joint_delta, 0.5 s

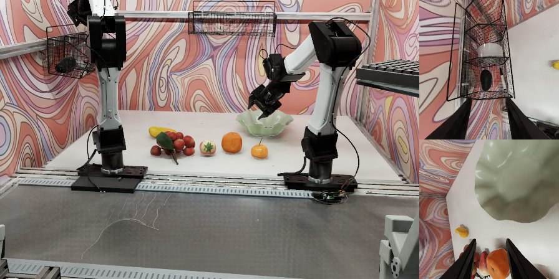R joints 26 80 45 -10 -9 57, 332 -116 123, 56 44 -70, -26 -71 -66, 49. L joints 30 74 113 -80 -4 45, 244 453 415, 61 43 -66, -3 -82 -56, 56. Camera -1072 -108 503, 94 10 -33, 11 -99 0

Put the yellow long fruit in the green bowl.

R608599616462533299506 L500500500500500500501
